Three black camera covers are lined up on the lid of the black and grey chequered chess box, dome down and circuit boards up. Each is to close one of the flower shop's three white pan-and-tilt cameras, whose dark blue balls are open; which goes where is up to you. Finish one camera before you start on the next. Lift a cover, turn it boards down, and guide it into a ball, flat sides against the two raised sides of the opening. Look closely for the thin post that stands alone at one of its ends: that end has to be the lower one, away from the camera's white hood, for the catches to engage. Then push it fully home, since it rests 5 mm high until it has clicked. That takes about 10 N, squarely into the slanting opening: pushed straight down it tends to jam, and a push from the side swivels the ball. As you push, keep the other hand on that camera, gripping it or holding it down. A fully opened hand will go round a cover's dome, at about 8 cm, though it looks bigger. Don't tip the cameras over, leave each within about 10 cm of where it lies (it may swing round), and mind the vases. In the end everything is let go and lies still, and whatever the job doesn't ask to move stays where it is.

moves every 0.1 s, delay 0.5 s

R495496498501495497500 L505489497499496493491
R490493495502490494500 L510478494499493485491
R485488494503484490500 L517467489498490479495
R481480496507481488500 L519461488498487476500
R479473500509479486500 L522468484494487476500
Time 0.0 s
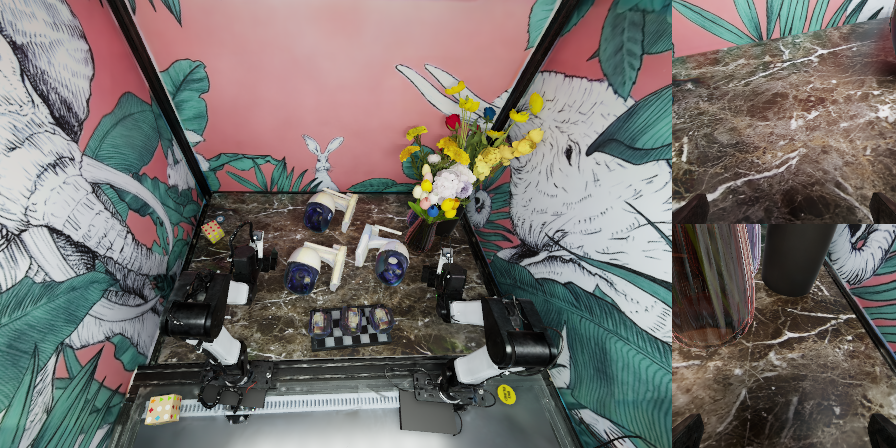C552 R606720374530546583595479477094 L441718387499543590599514494094

R478471501510478485500 L524478479489488477500
R483475503509483488500 L515491481489490483500
R483476502510484487500 L516495478487491486500
R483478501510484487500 L518496475486492488500
R484479499509485488500 L520492476489493489500
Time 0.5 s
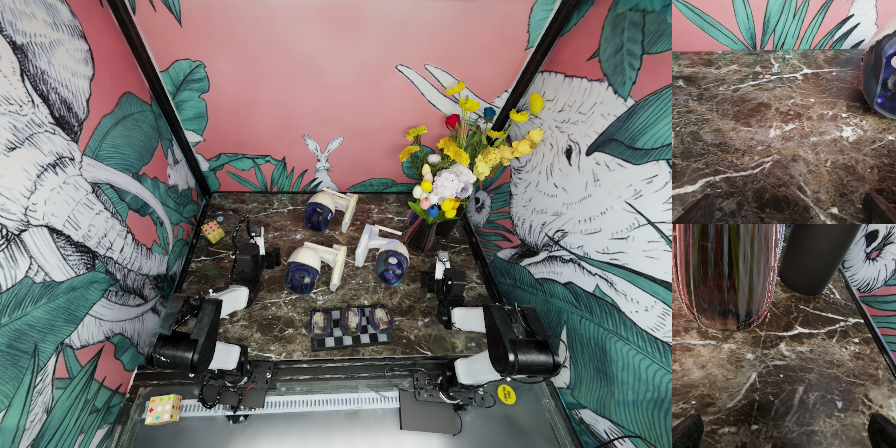C552 R603719370522544587595470491094 L450705383503542591600492501085

R483475500510485488500 L520489474489494490500
R483473500511484487500 L519492471488494492500
R484476499510485487500 L519494471487495494500
R483478499510485487500 L519495468487496496500
R483479498510486486500 L518498466486496498500
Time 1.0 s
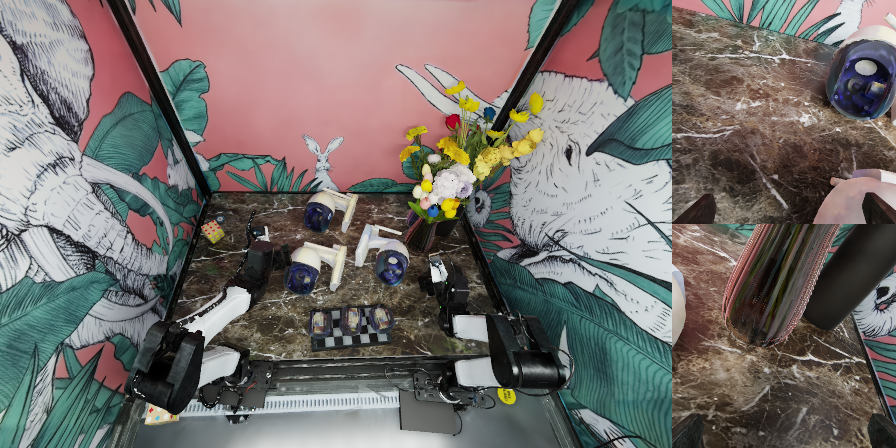C552 R598714369511537592590458506094 L459702376506552585596475508085

R484479498511486487500 L517499465486496499500
R484478497511486486500 L516499463487497501500
R484477498512486486500 L514500462487497503500
R484477497512487486500 L513501461487498505500
R483479497511487486500 L511503461488498507500
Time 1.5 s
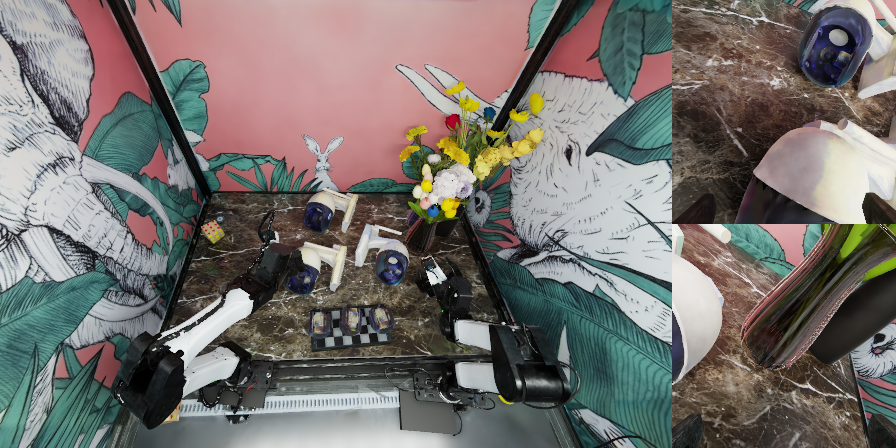C552 R593708369500528596582445516094 L471699365512563577594467512085

R483480497511487486500 L510504461489499509500
R483481497511487486500 L508505460489499510500
R483482496511487486500 L507504460491499511500
R482483496511487485500 L505503460493500512500
R482483495512487485500 L504502461494500512500
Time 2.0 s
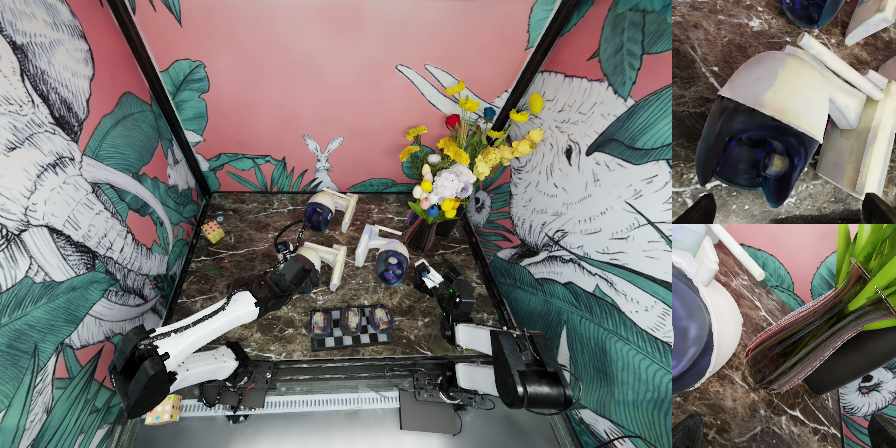C552 R588703368489520597569431522094 L483699350516574565594469513085

R481483495512487485500 L502501462497500513500
R481484495512487486500 L502500463499500513500
R482485495511487487500 L500500466500501513500
R484487496509489490500 L495498478501499510500
R486488496508491491500 L492497484503498509500
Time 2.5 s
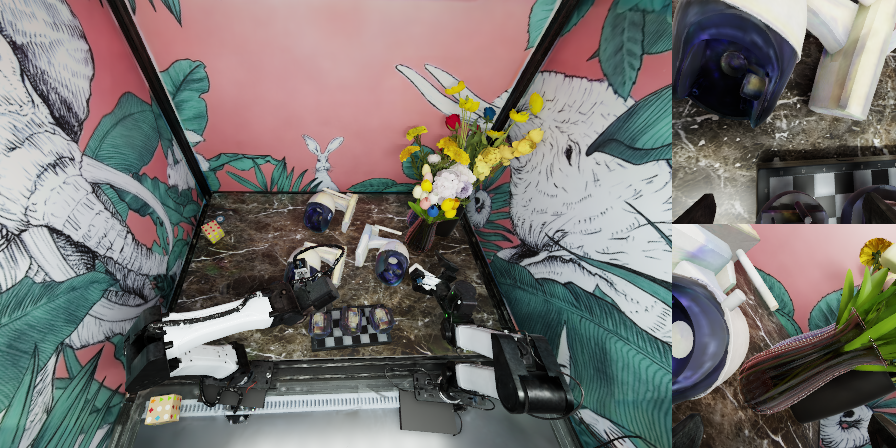C552 R582699367477514596552418524094 L493702331513584552598480508085

R487489496508492492500 L492495487504499508500
R488488497508493493500 L494495487505500509500
R489488497508493494500 L494495489505500508500
R490489497507494495500 L493495493505499507500
R490490497506494495500 L492495495505499507500
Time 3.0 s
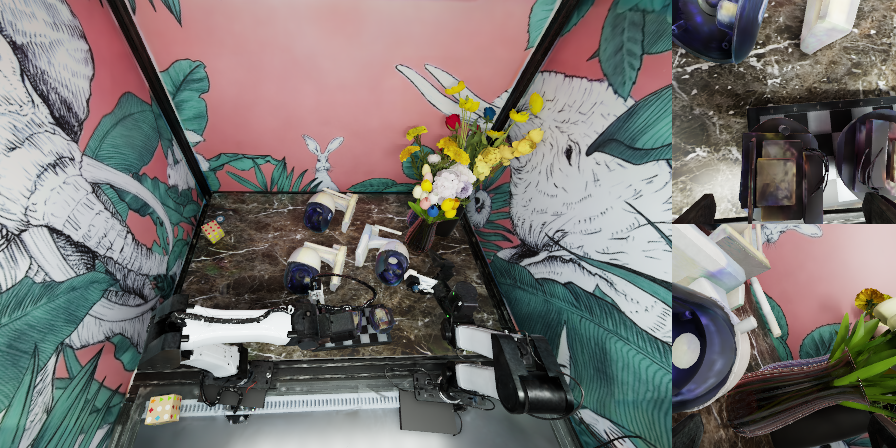C552 R578696366467510594537410522094 L498703317508587548599490503085

R491491498506495496500 L493494497505499506500
R491491498505495496500 L494494497504500506500
R492491498505495497500 L494494497504500506500
R492492498505496497500 L493494498504500506500
R493492499504496498500 L492494500504500506500
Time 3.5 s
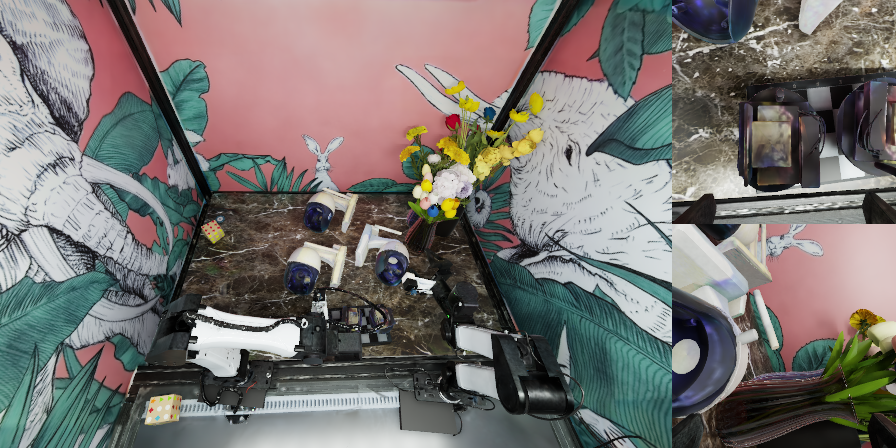C552 R576695366463507592529406519094 L499704310505587549600494500085

R494492499504497499500 L491494503504500506500
R495493499504497499500 L491493505504500506500
R495493499504498499500 L492493505504500505500
R496494500503498499500 L492494505504500505500
R497497500 L492494505504500505500
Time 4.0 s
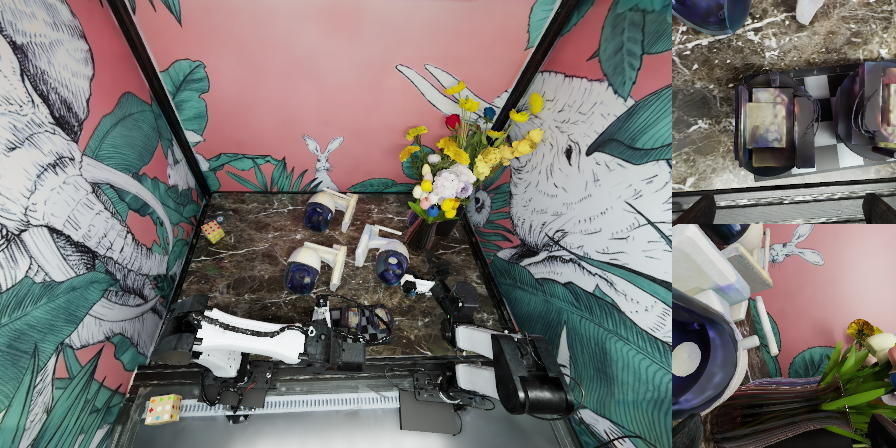C552 R575694365460507591525405518094 L500704307504587549600496499085

L493495504504500505500
L494497503503500504500
L496498502
L497499501
hold
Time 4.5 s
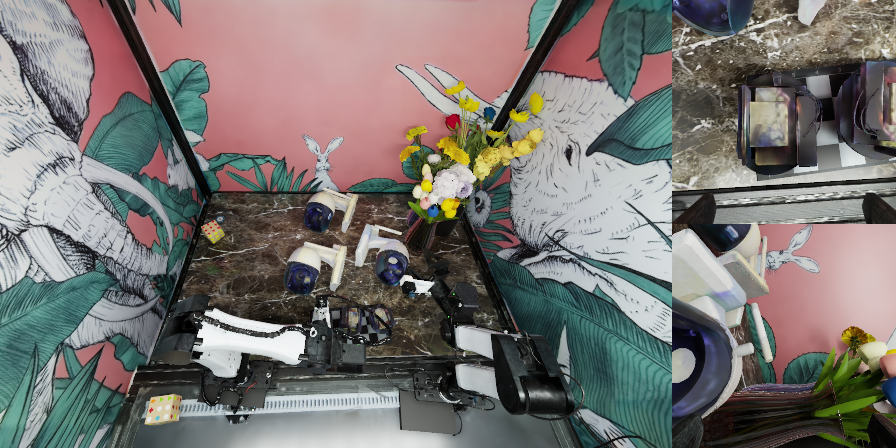C552 R573693365458504591524404516094 L499703308503586551600498499085

hold
hold
hold
L501513508
L500525516500501500500
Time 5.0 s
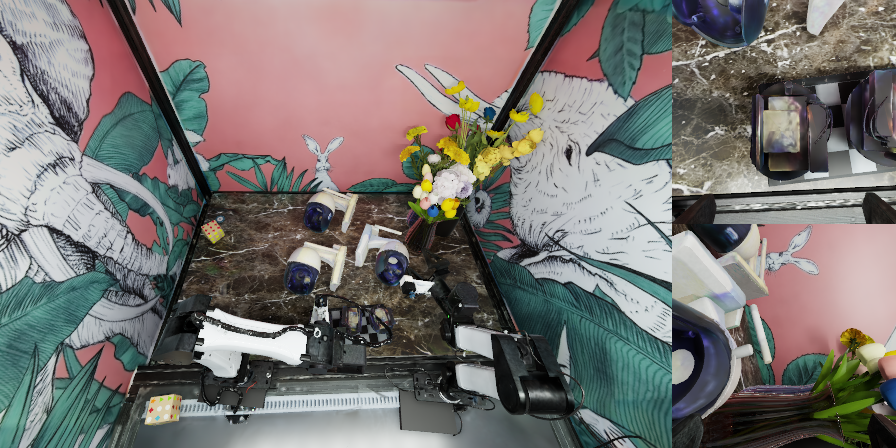C552 R573692365458504591524404515094 L497702309499585553600502499085

L499534520
L501536522
L506531519501503497500
L508527517501503497500
L508523514501503497500
L508520511500503497500
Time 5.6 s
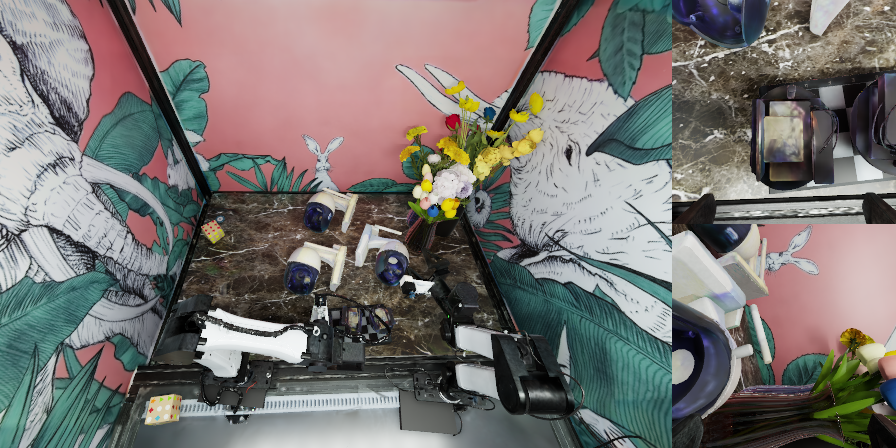C552 R573692365458504591524404515094 L496708312497585553600504500085

L506518508499502498500
L502518506
L502516505498502499500
L503508504499501498500
L505501504500500497500
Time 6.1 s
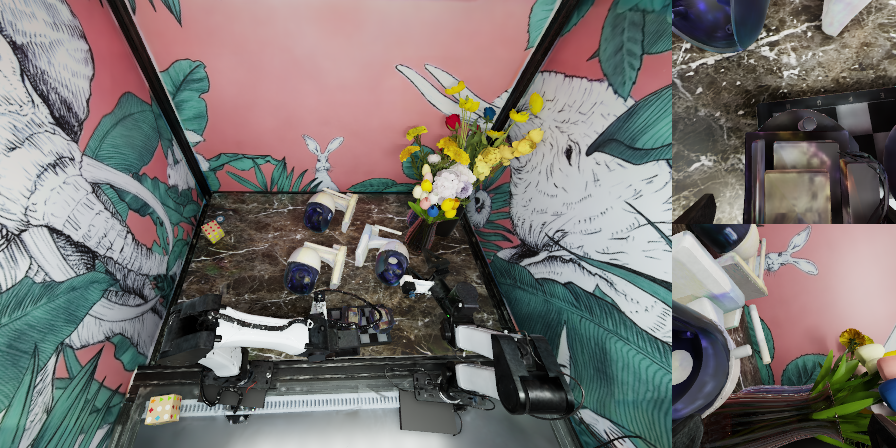C552 R573692365458504591524404515094 L496716317499585553600502499085

L505500502
L505500501
L505500501
L505500501
L505500501
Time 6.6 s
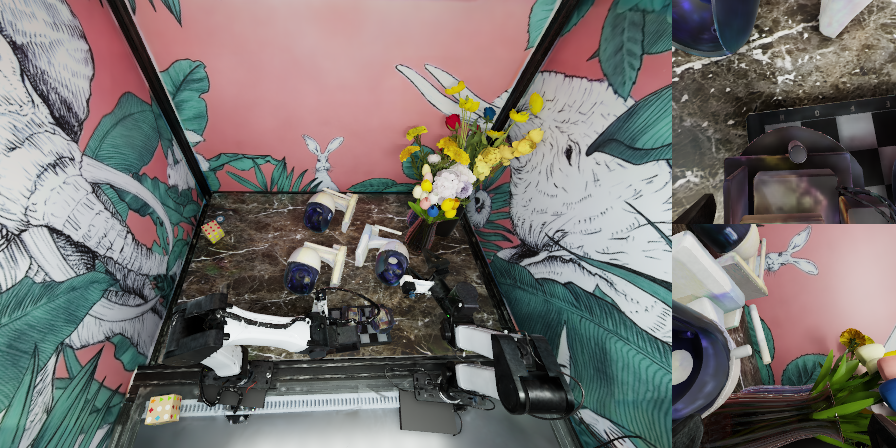C552 R573692365458504591524404515094 L497720320499585553600502498085

L505500502
L504500501
L503500501
hold
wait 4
L499501499500500500460
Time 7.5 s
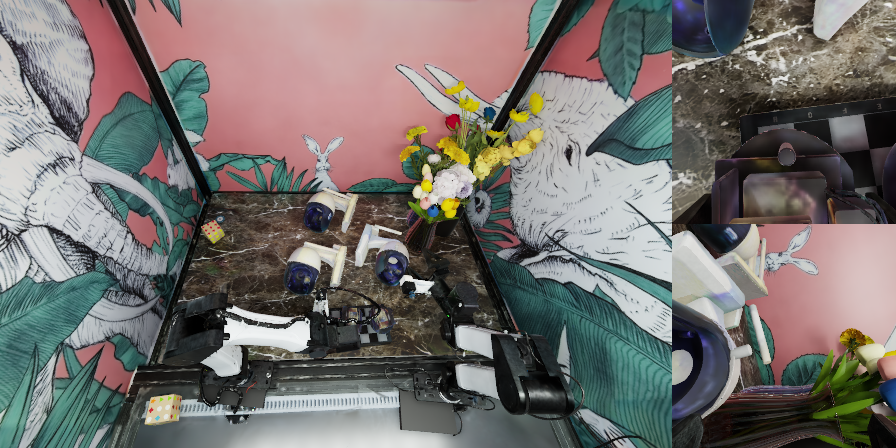C552 R573692365458504591524404515094 L498719320501584554600500499085

L499501499500500500460
L500501499500500500460
L499501499500500500460
L499501499500500500460
R495497498502498499500 L499489499
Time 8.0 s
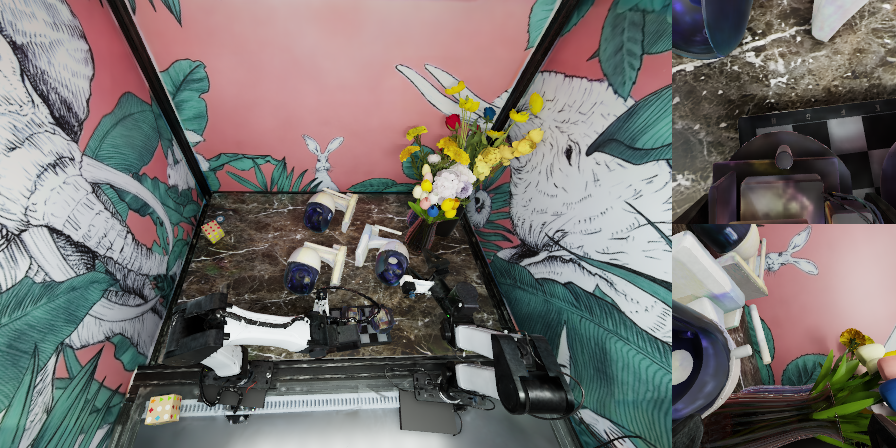C552 R573692365458504591524404515094 L498719320501584554600500498069

R490494496503495498500 L499477499
R486491494506493496500 L498467501497497498490
R483487492508491495500 L499461503495493494490
R480484491510490495500 L497463505492489491490
R479480490511489494500 L496467505490487490490
R478477489513488494500 L498470504488485488490
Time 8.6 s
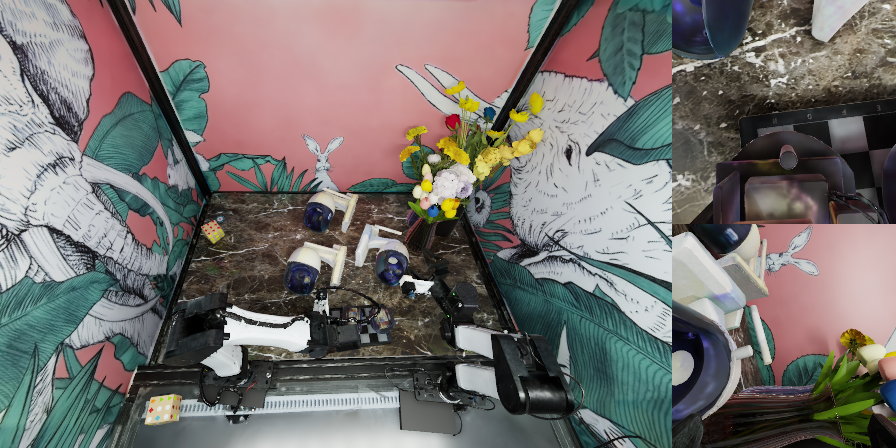C552 R572692365457504590523404515094 L498718320501584554600500498069

R478476488514488494500 L502471503486485486490
R477478487514488494500 L505472504486485484490
R477478486514488494500 L508472504485485482490
R477476485516488494500 L510471504485486481490
R478474485517488494500 L512470504484487480490
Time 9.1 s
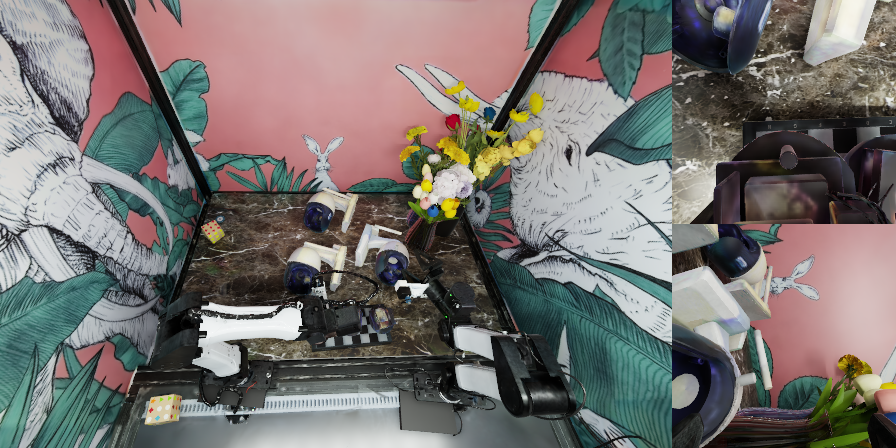C552 R565690363447501585516402511094 L500705323506588547599488511069

R478474484517487494500 L514470504484487479490
R478474483517487495500 L516470504484488479490
R478474482517487495500 L517469504484489478490
R478475481517488495500 L518468505484490477490
R478476480517488495500 L519469506483490477490
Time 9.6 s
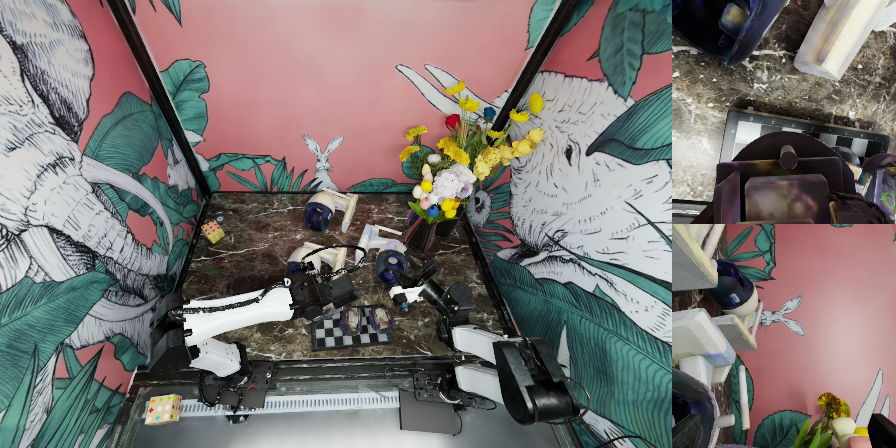C552 R556685358435495576509400501094 L502695328516592535590471534069

R479476480517488495500 L520468506483491477490
R480477480517489496500 L522467507483492477490
R481477480517489496500 L523468507482493477490
R481477480518489497500 L523469507482494477490
R482477480518489497500 L522469507482495477490
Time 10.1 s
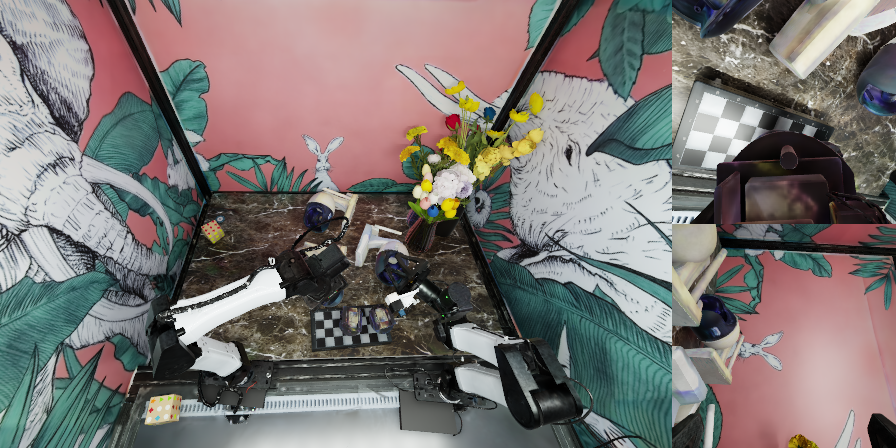C552 R547678353423488563504401487094 L506685332534591523573459554069

R488482485514492498500 L519475504487498482490
R490485486512493498500 L519474504489499482490
R491487487511494498500 L519475504490500483490
R490487487511494498500 L518473506491499483490
R494488489510496499500 L516477506494500485490
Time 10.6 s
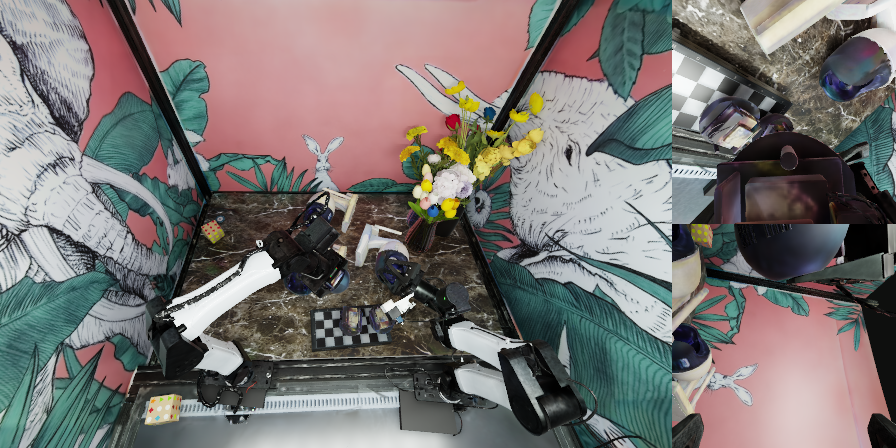C552 R539672346414483547503404471094 L510675337553584512554456571069

R495488490509496500500 L515478504495501486490
R496489491508497500500 L514480504495501488490
R496489491508497500500 L514479505495501488490
R496489491508497500500 L514479506495501488490
R496489491508497500500 L513479506496501488490
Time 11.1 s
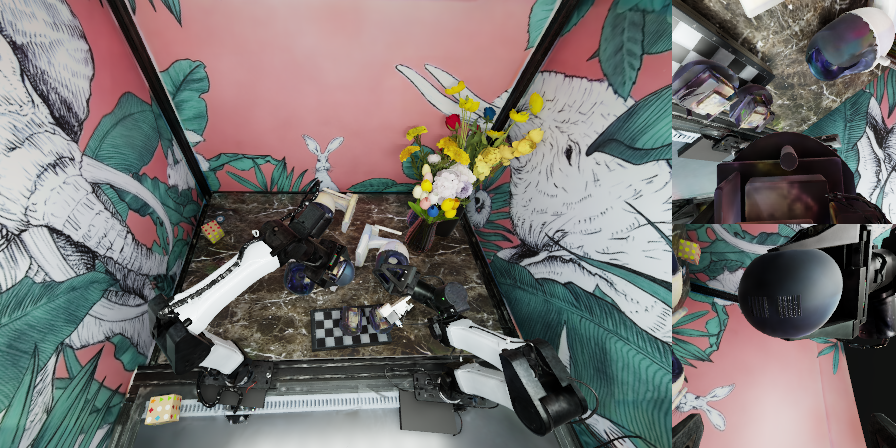C552 R535669342410481538504407462094 L513670340564577505545458579069

R496488491508497500500 L512479505496501488490
R497490493507498500500 L511481504497501489490
R499491495506498500500 L511484503498502491490
R500493496505499500500 L510486502500502492490
R501493496505500500500 L510487502500502493490
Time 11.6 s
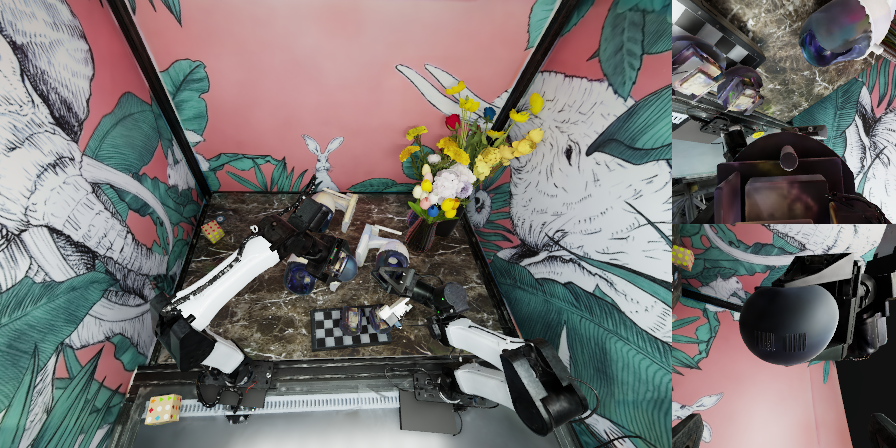C552 R533667340408479534505409458094 L514666341569572501541460582069

R501494497504500501500 L509487502500502493490
R501494497504500501500 L508487502500502494490
R501495498 L507489502501501495490
R501497498 L505492502501501496490
R501498499 L503497500
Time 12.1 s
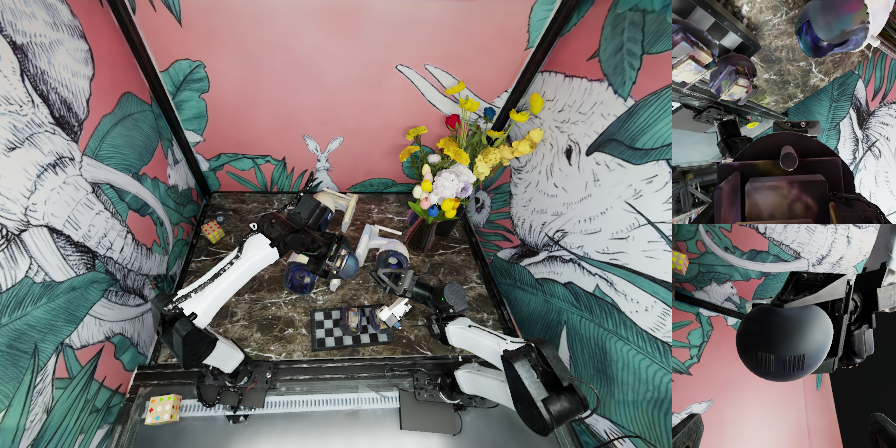C552 R532666339407479531505411455094 L515665342572570500539461583069

hold
hold
hold
hold
hold
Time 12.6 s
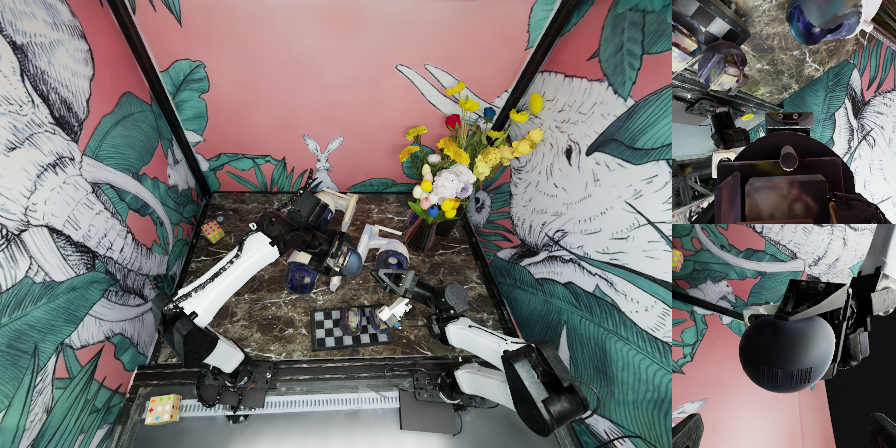C552 R532664338407477530506412452094 L517662342576566499538458583069

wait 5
R489498505496502498500
R478496511494504497500
R470495515494504497500
R471501520493505497500
R476509522493506497500
R483512519493506497500
R486508515495505498500
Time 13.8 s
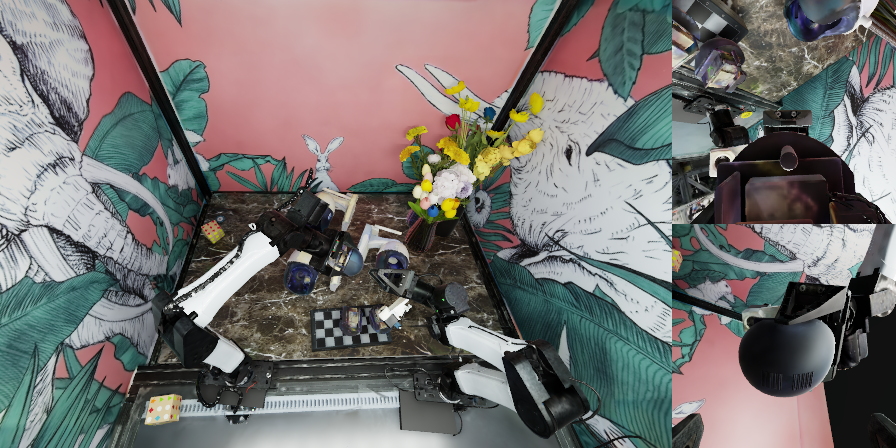C552 R530663338407478529506412452094 L518662342576565499538458582069

R487503512497504498500
R487501511498503499500
R489502510498502499500
R493500504500501500500
R496495499502499501500
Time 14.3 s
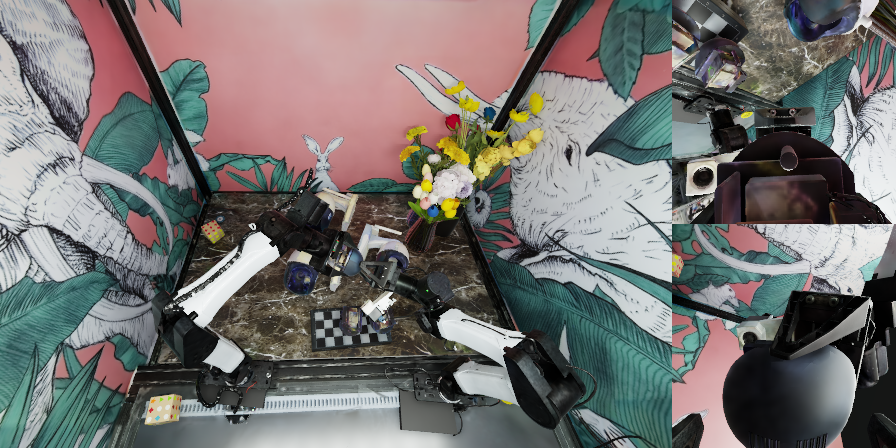C552 R521662342407481532503410456094 L518662342576565499538458582069

R497495498
R497495499
R497495499
R497496499
R497496499
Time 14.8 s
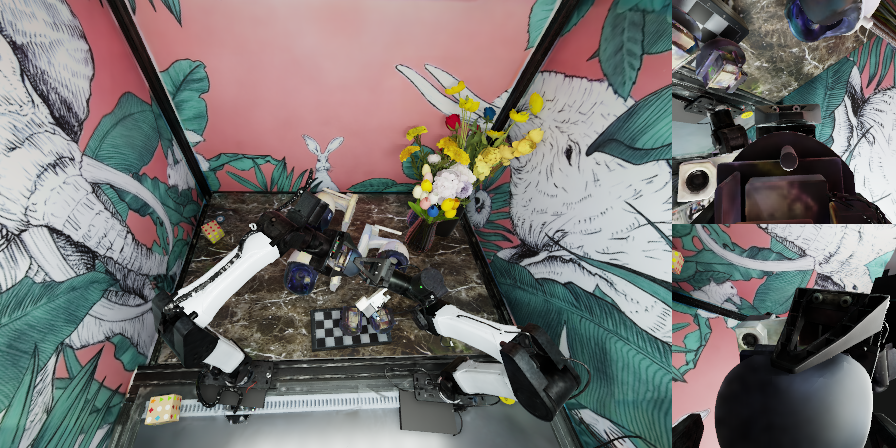C552 R518661344408481533503410456094 L518662342576565498538458583069

R497496499
R497497499
R498499499
R498501500
R499502501
R499502501
hold
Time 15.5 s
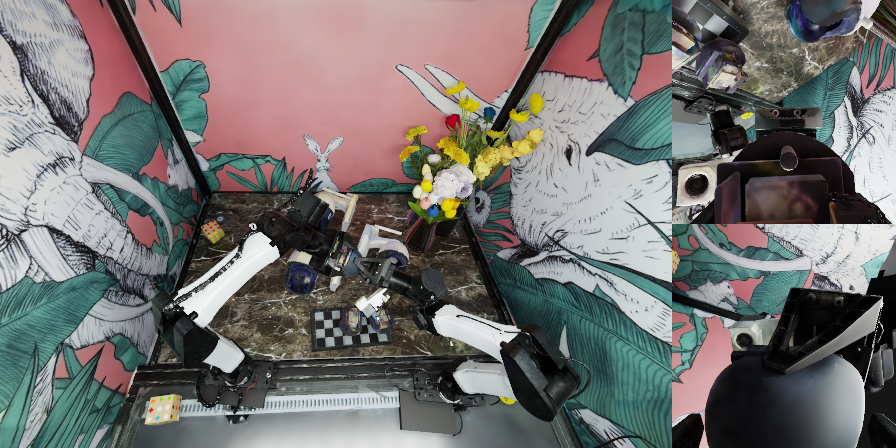C552 R517660343408480532504411455094 L518662342576565499538458583069

hold
hold
hold
R500500500500500499460
R500500500500500499460
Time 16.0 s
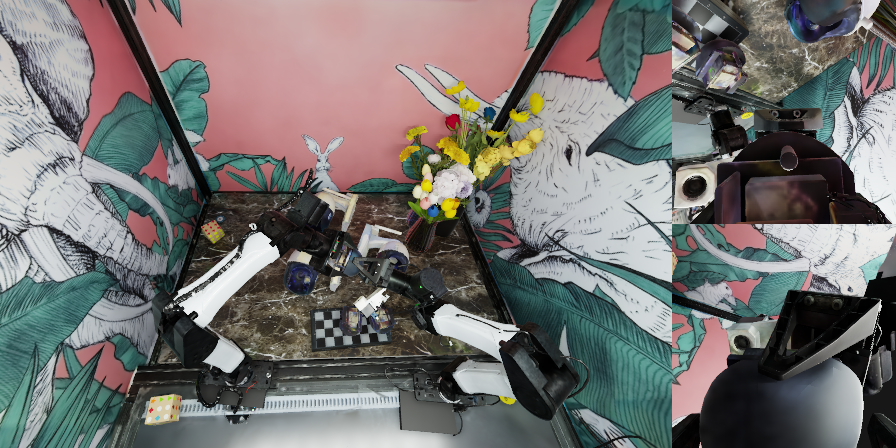C552 R517660343407480532504411455094 L518662342576565499538458583069

R500500499500500500460
R501500500500500500460
R501500500500500500460
hold
hold
hold
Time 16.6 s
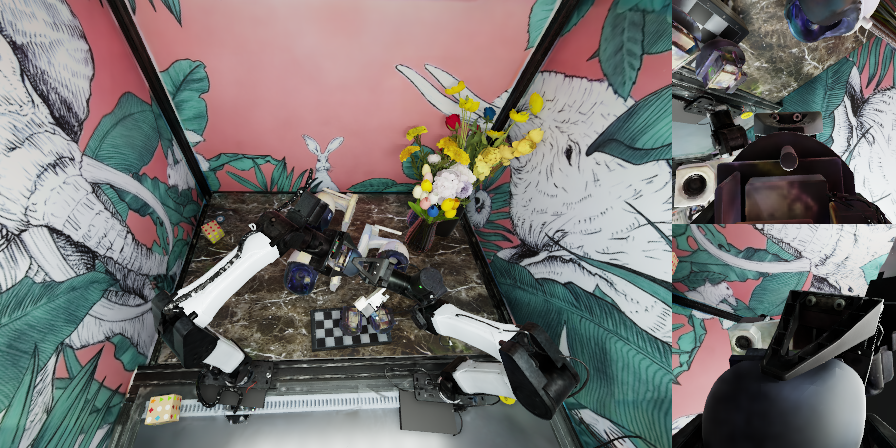C552 R517660343407480532504411455085 L517662342576565499538458583069

hold
L500500500500500500519
L500500500500500500519
L500500500500500500517
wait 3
L490498504
